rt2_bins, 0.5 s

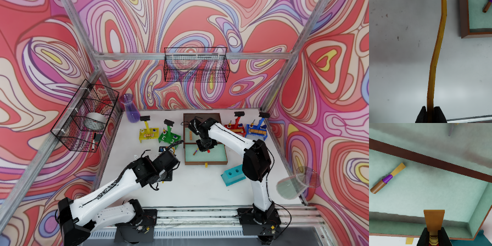R 330 -72 108, 15 -18 -97, 28 -94 21, 11. L 165 159 166, 41 -7 -91, -5 -100 6, 6. Camera -122 58 885, 64 0 -77, -1 -100 -1

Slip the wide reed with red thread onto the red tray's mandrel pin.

0 148 109 145 123 64 95 241 128 128 128 128 128 128 255
